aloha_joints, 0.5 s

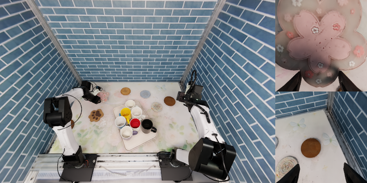R joints -15 77 62 -26 0 0, 380 -417 221, 72 -21 -67, -28 -96 0, 74. L joints 6 121 87 -40 10 28, 461 312 46, 29 -14 -95, -42 -91 0, 66. Camera -56 -60 801, 64 -1 -77, -1 -100 1
[0.099, 2.105, 1.525, -0.701, 0.175, 0.492, 0.70, -0.265, 1.343, 1.077, -0.457, -0.002, -0.001, 0.79]

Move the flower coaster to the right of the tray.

[0.050, 2.035, 1.546, -0.830, 0.171, 0.451, 0.66, -0.265, 1.343, 1.077, -0.457, -0.002, -0.001, 0.79]
